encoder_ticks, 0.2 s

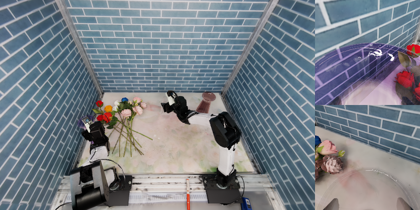R joints 32 115 72 22 0 -1, 495 -10 160, 80 47 -36, 51 -86 1, 68. L joints 19 63 18 28 -28 -7, 287 486 166, 65 71 -28, 73 -68 -4, 69. Camera -145 73 876, 65 -2 -76, -1 -100 1
2407,3356,2865,2300,2051,2041,68,2262,2770,2248,2363,1733,1974,69

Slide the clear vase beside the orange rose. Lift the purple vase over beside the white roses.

2408,3358,2869,2284,2048,2042,26,2269,2805,2222,2499,1714,1979,27
